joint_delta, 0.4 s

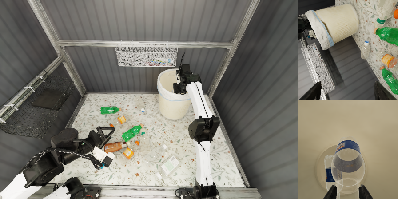R joints 6 136 150 -69 3 -3, 568 -247 224, 57 1 -82, 12 -99 8, 24. L joints -39 38 47 -33 3 108, 204 133 281, 68 -61 -41, -10 48 -87, 66. Camera -62 -59 809, 68 2 -74, 2 -100 -1

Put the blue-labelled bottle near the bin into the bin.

R501551525471529494476 L500500500500500500499
